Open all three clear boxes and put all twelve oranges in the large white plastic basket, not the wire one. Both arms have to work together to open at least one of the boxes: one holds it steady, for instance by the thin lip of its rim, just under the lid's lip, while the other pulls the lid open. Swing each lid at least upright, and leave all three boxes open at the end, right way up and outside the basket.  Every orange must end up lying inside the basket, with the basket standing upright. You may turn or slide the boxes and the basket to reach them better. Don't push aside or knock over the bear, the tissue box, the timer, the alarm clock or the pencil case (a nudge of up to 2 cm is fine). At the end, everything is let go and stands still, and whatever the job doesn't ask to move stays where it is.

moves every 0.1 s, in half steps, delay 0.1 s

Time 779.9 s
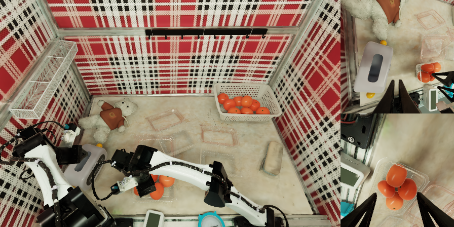C550 R468698316492600502454494588082 L414671337529585545596471493011

R494538506501500506500
R480528508502500511500
R478522507503498514500
R487520506502498511500
R488520504502498508500
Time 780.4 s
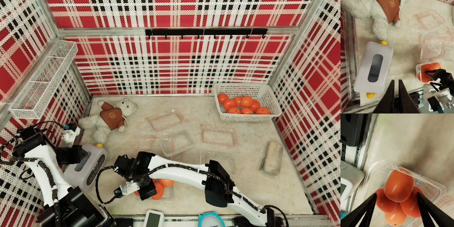C550 R468707316493600502454495588082 L414671337529585545596471493011

R485514505502498508500
R485512505502500508500
R492518502
R497514501
R497514501
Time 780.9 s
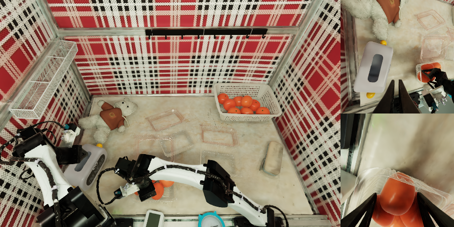C550 R467711316490599503454493588082 L414671337529585545596471493011

R496516502
R497520501
R499524502
R500522500
R502518501
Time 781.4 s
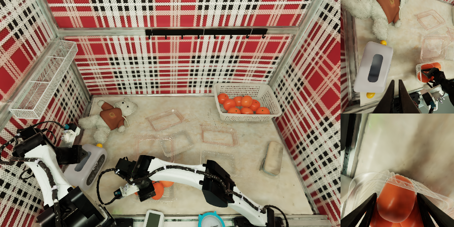C550 R466712317488599504454491588082 L414671337529585545596471493011

R503516499
R504516498
R506518499
R506516499
R506514499
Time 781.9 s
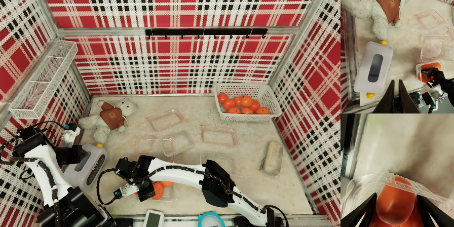C550 R466713317488599504454491588082 L414671337529585545596471493011

R503508499
R500506500498498499460
R501504498498498499460
R502504501498498499478
R502504501498500499487
